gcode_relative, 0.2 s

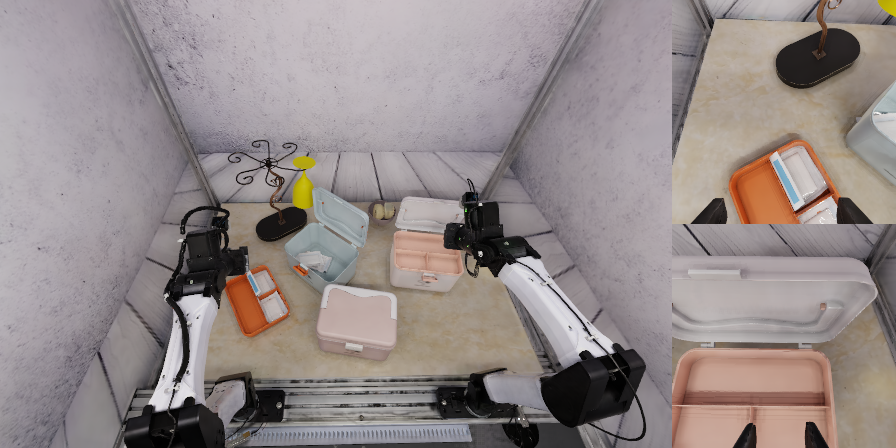R 380 -277 273, 75 -10 -66, -13 -99 0, 29. L 329 349 245, 75 5 -65, 7 -100 0, 60. Camera -121 75 900, 65 -2 -76, -2 -100 1

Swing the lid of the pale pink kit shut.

T1 G91 G1 X21.3 Y-11.9 Z9.9 A0.1 B2.5 C-0.4 S24.2
